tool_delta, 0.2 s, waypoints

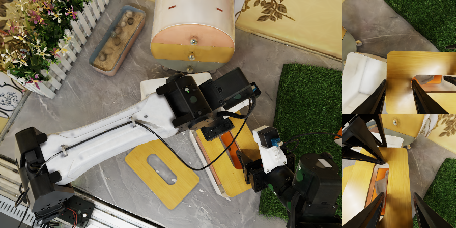R 191 592 89, -30 65 69, 92 0 40, 61. L 109 584 166, 36 92 14, 42 -2 -91, 50. Camera 742, -1 96 29, 100 1 0

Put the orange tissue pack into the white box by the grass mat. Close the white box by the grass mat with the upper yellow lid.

R500500500500500500487 L500500500500500500494
